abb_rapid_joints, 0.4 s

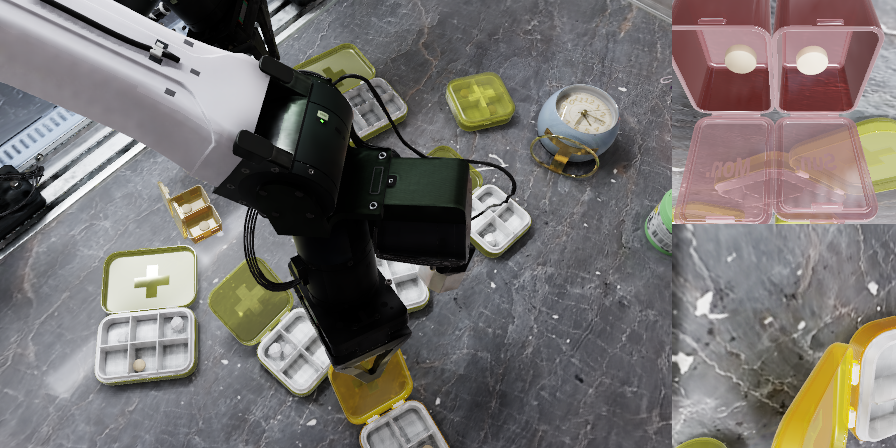R joints 32 121 90 -46 18 -38, 407 -107 56, 35 -15 -93, 86 -35 38, 49. L joints -80 103 67 -69 -28 60, 119 64 80, 43 30 -85, -59 81 0, 24. Camera 484 -221 569, -31 34 -89, 74 67 0
T_ROB_R: MoveAbsJ [32.3,120.8,89.6,-45.7,18.0,-37.6], vmax, fine, tool0;
T_ROB_R: g_MoveTo 48.8;
T_ROB_L: MoveAbsJ [-80.2,102.6,66.5,-69.2,-28.3,59.5], vmax, fine, tool0;
T_ROB_L: g_MoveTo 24.2;

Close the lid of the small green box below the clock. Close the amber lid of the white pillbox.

T_ROB_R: MoveAbsJ [32.3,120.9,89.6,-45.2,17.9,-37.9], vmax, fine, tool0;
T_ROB_R: g_MoveTo 50.1;
T_ROB_L: g_MoveTo 24.8;
